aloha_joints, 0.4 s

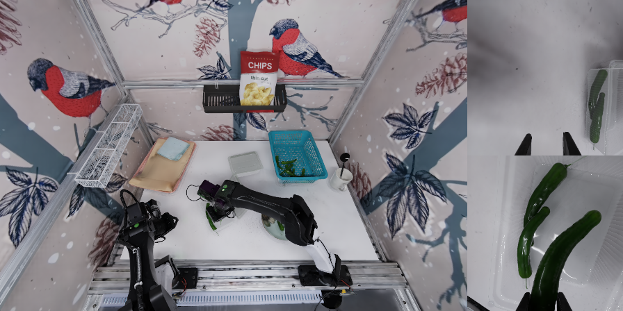R joints 62 129 115 -65 -1 27, 221 124 85, 5 19 -98, 58 -81 -13, 18. L joints 29 50 31 -50 30 -6, 196 316 89, 50 -29 -82, 35 -80 49, 26. Camera -107 60 898, 64 -1 -77, -2 -100 0
[0.505, 0.869, 0.535, -0.874, 0.527, -0.102, 0.27, 1.089, 2.245, 1.999, -1.130, -0.022, 0.471, 0.19]

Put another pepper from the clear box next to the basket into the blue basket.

[0.505, 0.869, 0.535, -0.874, 0.527, -0.102, 0.27, 1.085, 2.212, 2.019, -1.138, -0.027, 0.468, 0.17]
